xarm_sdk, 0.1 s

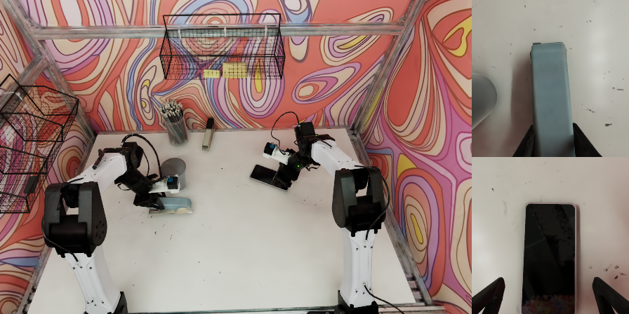R 479 -172 49, 20 46 -86, 91 -42 -1, 92. L 361 240 54, -4 -42 -91, -100 0 4, 35. Camera -103 -13 864, 63 0 -78, -1 -100 -1
right.set_servo_cartesian([478.9, -171.8, 48.9, -179.3, -30.1, 65.1])
right.set_gripper_position(843)
left.set_servo_cartesian([360.8, 239.5, 54.4, 177.3, -24.7, -89.1])
left.set_gripper_position(325)

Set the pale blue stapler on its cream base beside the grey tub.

right.set_servo_cartesian([478.9, -171.8, 48.9, -179.2, -30.1, 65.0])
right.set_gripper_position(849)
left.set_servo_cartesian([366.0, 239.7, 52.3, 178.6, -24.7, -89.9])
left.set_gripper_position(0)
